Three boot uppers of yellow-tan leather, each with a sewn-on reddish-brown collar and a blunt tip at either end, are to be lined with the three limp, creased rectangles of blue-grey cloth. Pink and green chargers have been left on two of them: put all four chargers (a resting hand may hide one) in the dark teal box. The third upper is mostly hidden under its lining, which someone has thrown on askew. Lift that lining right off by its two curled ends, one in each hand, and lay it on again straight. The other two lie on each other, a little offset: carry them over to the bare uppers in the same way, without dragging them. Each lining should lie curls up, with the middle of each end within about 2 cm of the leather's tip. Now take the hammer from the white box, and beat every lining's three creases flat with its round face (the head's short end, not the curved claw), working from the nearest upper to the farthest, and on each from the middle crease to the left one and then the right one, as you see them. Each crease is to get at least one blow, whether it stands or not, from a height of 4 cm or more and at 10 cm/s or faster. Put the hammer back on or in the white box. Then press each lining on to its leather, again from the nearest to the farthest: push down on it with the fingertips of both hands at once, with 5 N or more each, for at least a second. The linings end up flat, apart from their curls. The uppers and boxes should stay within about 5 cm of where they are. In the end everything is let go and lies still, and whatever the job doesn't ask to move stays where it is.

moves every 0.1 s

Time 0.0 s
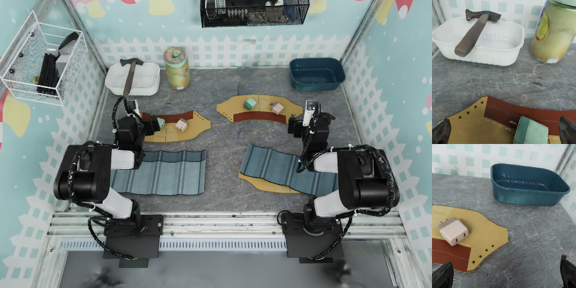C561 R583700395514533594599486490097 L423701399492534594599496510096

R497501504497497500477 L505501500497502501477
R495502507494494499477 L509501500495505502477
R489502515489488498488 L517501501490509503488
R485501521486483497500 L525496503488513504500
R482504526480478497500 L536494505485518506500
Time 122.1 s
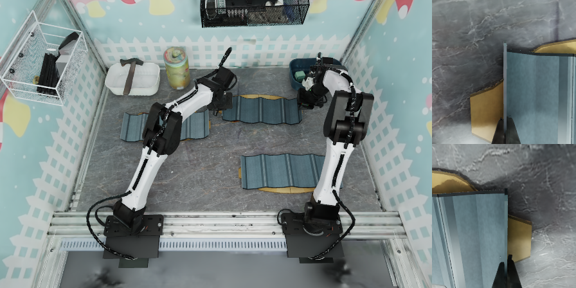C561 R585720417479596517597523490001 L504723423518590540598484491001

R501509512505497502499 L494500504502497502500
R500505511505497502499 L493498503501497502500
R499504510504497502499 L493498502501497503500
R499504509504497502499 L494499500501497503500
R499504509504497502499 L494499500501497503500
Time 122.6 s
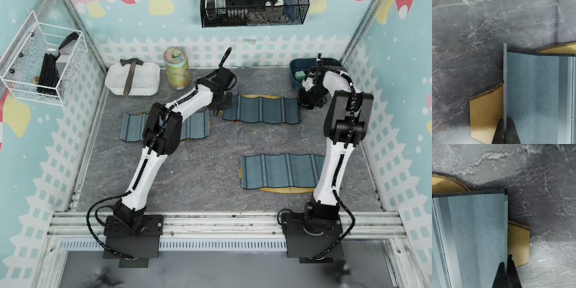C561 R585721418479596519597523491001 L504723424518589541598484491001

R499503508504497502499 L493499500500497502500
R499501506503498502499 L494499500500497502500
R499499505503498501499 L496499498
R500498504502498500499 L497499498
R500498503 L496500498
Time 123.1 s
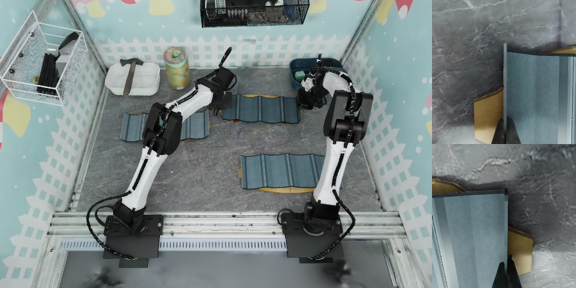C561 R585723419477595520596526492001 L503722424516589542599486492001

R501498503 L497500498
R501498502 L497500497
R501498502 L498500497
R501498502 L498500498
R501498501
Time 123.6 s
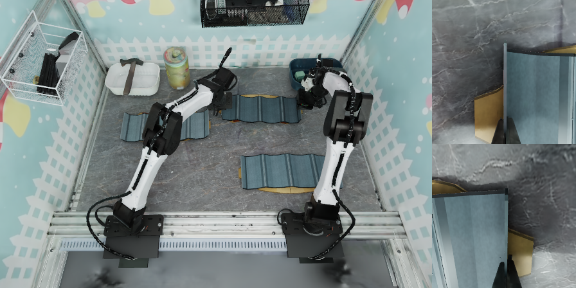C561 R585723419476595521596525493001 L503722424516589542599486493001

R501498501
R501498501
hold
hold
hold
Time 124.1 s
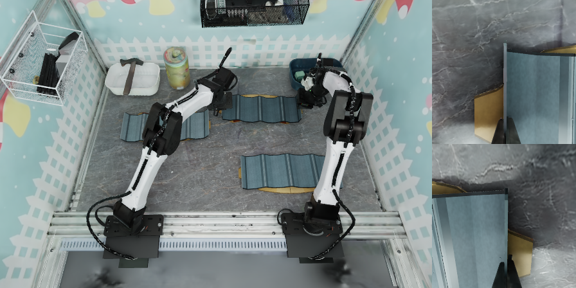C561 R585722420477595521597525494001 L503722424515589542599486494001

hold
hold
R500500499500500500540 L500501500500501500540
R500501499500501500540 L500500500500501500540
R500501497499501500536 L501498502501501499540
R499502494497502501511 L504495505502501498515
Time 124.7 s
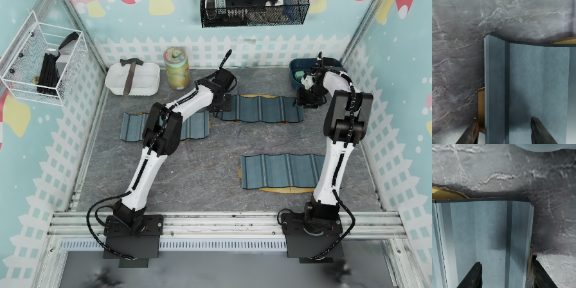C561 R585722421477594524597525496044 L502724422514591539599488494046

R499502493496502501506 L504494506503501498508
R499502493496502501500 L504494506503501498500
R499502494497502501500 L504494506503500498500
R500502496498502501500 L503495505
R502492495 L501487500
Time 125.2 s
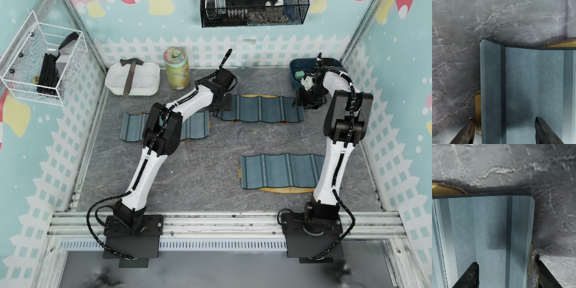C561 R585722420477595522597525495049 L503723423515590540599487493053

R504483493 L498478494
R506466492 L496460489
R507448493 L494447484
R507436493503500499500 L492441483
R505433489504500498500 L491440483
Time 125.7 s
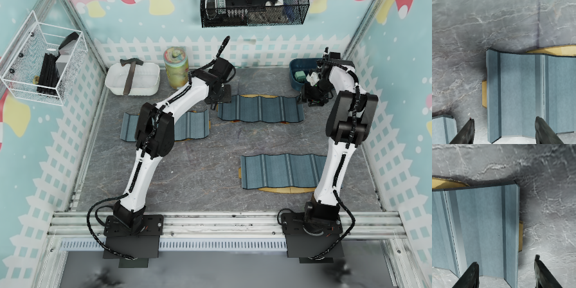C561 R588712418477595521596525492050 L502704421518588544598484492053

R503445482504500496500 L482451487498499503500
R501458477504500495500 L472464488497499504500
R501472471505501494500 L454483493497499506500
R501482467506502493500 L439494502499498506500
R503487464509504490500 L422502509501497506500
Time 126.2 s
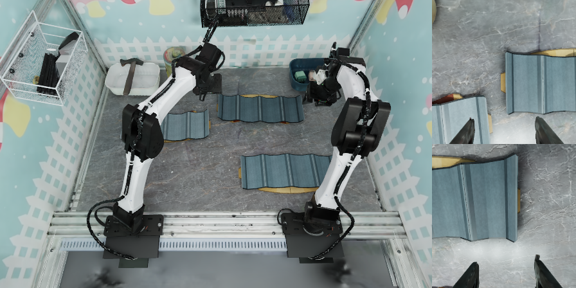C561 R588701406482596522597520491050 L489690419515588545599487494053

R505488465513505487500 L417504516504498505500
R505487467515506486500 L419501521507500504500
R505486471517506486500 L423499524508501504500
R505487479516505487460 L426499528509502504500
R504490483515504488460 L427500531509503504500
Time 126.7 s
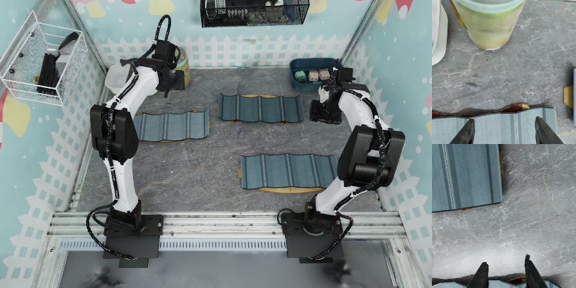C561 R590699388497594533599508485022 L453689426508585552600492499053

R503491491512503490468 L429502535508503504506
R503492494510503492489 L430503538508503504506
R502492501508502495500 L434506543507503504500
R500493504507501496500 L437510550507504504500
R499494505505500498500 L446518550505504504500
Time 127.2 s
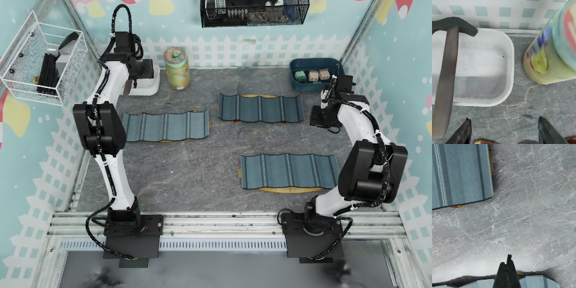C561 R591699385505592539598502483000 L423685441502578563600497500059

R498494504505500498500 L452523546503503503500
R498494504505499499500 L463522538501503502500
R498494504504499498500 L471520532500503502500
R498494503504499499500 L481521520498503501500
R499496503 L487523513496502500500
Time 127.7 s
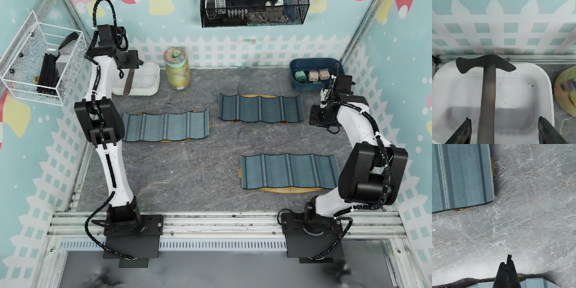C561 R591697386505591542599502483000 L408685455500573568600502499059

R500498501 L494526505495502499500
L497526503495501499500
L499528500494501499500
L499527500494501498500
L499527500494500498500
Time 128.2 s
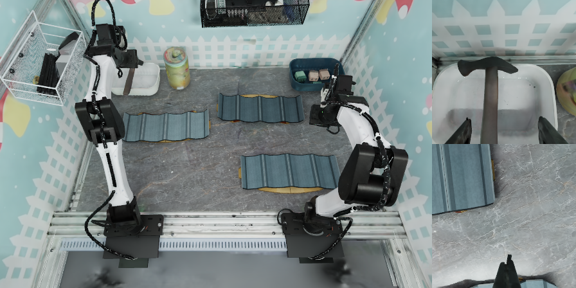C561 R591697386506590543599502483000 L407685456500573568600502498059

L498527501495500498500
L498523501496500499500
L498515501497500499500
L499506500
hold
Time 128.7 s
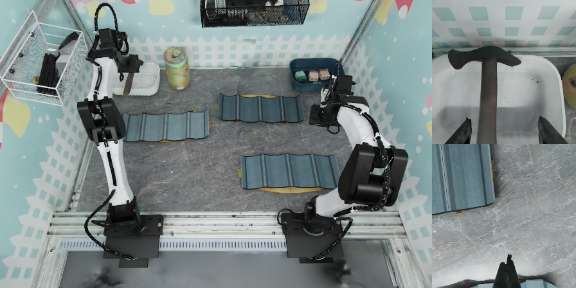C561 R591697386506590543599502483000 L407692456501577564600500497059

L500497501
L500496501
L500496501
L500497501
L500497501
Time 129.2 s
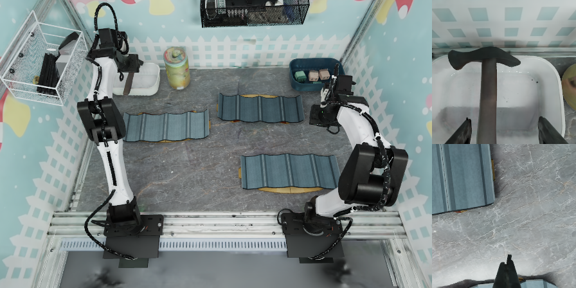C561 R591697386506590543599502483000 L407692456502576565600500497059

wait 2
L500502499
L500502499
L500502499
L500502499
L500502499
L500502499
L500502499
L500502499
L496508500
L491514500498500500500
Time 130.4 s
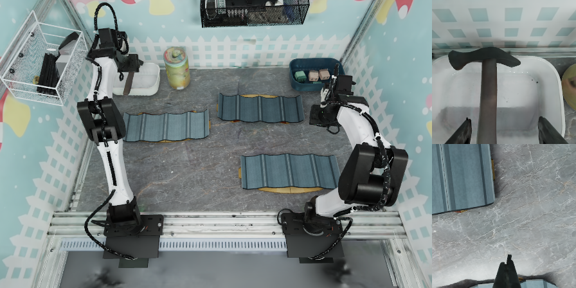C561 R591697386506590543599502483000 L407692456502577564600500497059

L486520502
L482525504498500500500
L486531506
L491534507
L498531509
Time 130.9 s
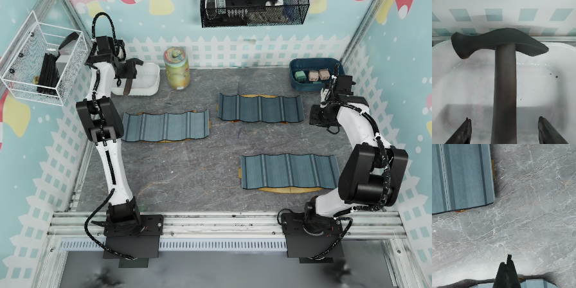C561 R591697386506590543599502483000 L401703455501579561600500498059

L501526510
L501519511503501501500
L502516510
L502510508
L502506507
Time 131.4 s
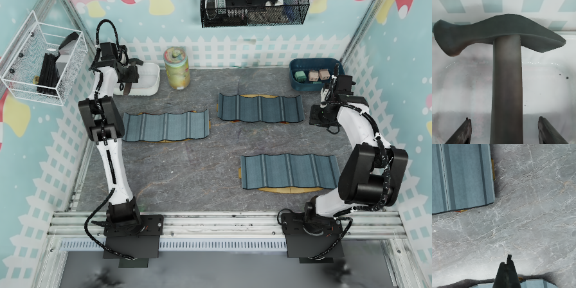C561 R591697386506590543599502483000 L400709457501579562600500498059

L503503505
L503503504
L503503504
L503503503
L503504503
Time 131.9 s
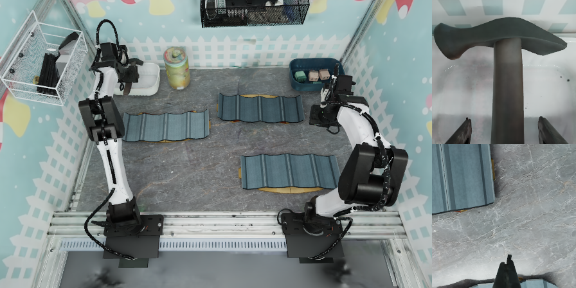C561 R591697386506590543599502483000 L400709458501578562600501498059

L502502502
hold
hold
hold
hold
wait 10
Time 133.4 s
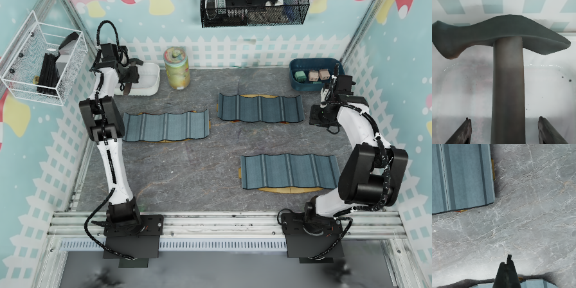C561 R591697386506590543599502483000 L400710458501578562600501498059

L500499500500500500460
L500499500500500500460
L500500500500500500460
L500500500500500500473
L500500500500500500473
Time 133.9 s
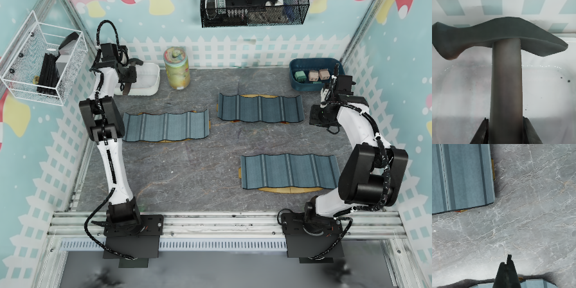C561 R591697386506590543599502483000 L400710458501578563600500497028

L500500500500500500473
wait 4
L500490500
L500480499502500500490
L502463499503500500490
L503446499506500501490
L510430493506500501490
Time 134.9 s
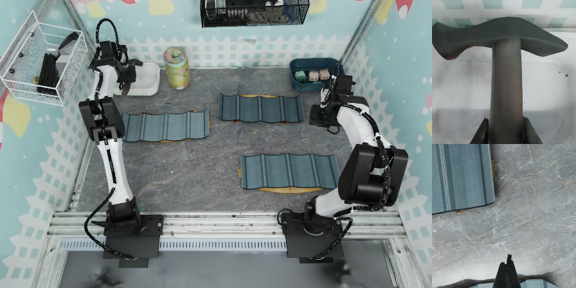C561 R591697386506590543599502483000 L401709456501581558600500498028

L516417492508500501490
L524410482509500500490
L530402475511501500490
L534401463512500500490
L535409456512499500490
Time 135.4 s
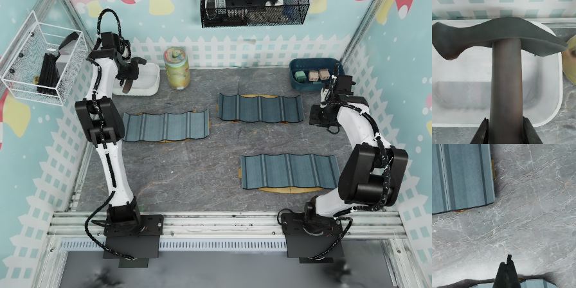C561 R591697386506590543599502483000 L410694444502584554600500496028

L536429452512499499490
L536446452512498499490
L543458452512497495490
L550460455513497492490
L558460459515496487490
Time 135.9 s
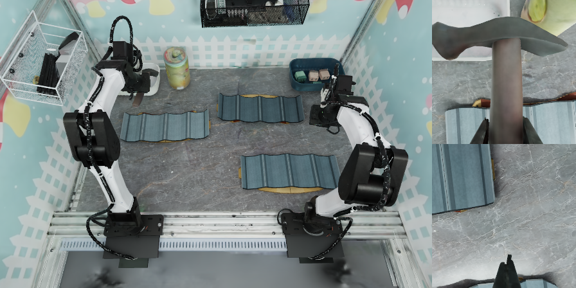C561 R591697386506590543599502483000 L429687419506587549600496495028

L563458463517495483490
L566460466517494479490
L568463468516493476490
L569467469515493474490
L570469468514493473490
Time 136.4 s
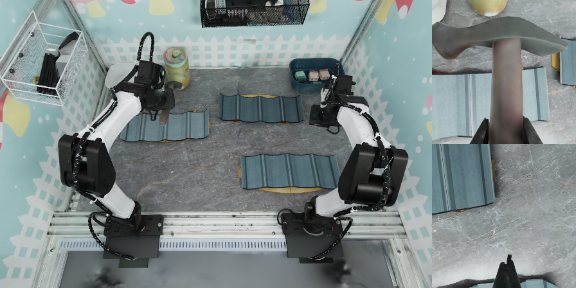C561 R591697386506590543599502483000 L453686401519583552598480497028

L571469468513493472490
L572467468513492471490
L571466469513491470490
L570465470513490470490
L568465471512490469490
